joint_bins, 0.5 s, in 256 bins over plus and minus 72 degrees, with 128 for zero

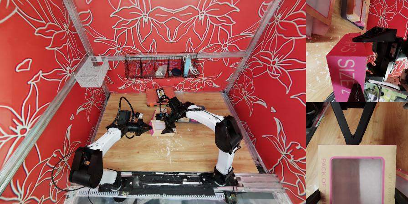R joints 34 108 85 -47 -40 -59, 292 17 142, -13 70 -70, 98 18 0, 90. L joints -14 80 45 -13 57 -49, 274 88 168, 14 -91 -39, 10 -38 92, 0. Camera -135 55 868, 67 1 -74, -3 -100 -4

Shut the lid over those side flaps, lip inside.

128 128 128 128 128 128 236 128 128 128 128 128 128 0
